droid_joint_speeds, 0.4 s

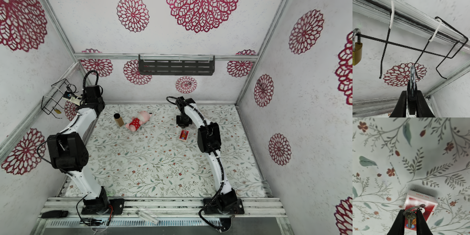R joints 22 144 135 -76 -1 22, 474 -113 64, 11 4 -99, 1 -100 -4, 15. L joints 6 107 91 -14 -60 -51, 468 499 296, 36 90 -24, 88 -24 42, 12. Camera -135 -57 878, 65 -1 -76, 0 -100 1

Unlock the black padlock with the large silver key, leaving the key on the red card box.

[0.00, 0.00, 0.00, -0.01, 0.00, 0.02, 1.00, 0.01, 0.00, -0.02, 0.05, -0.03, -0.01, 1.00]
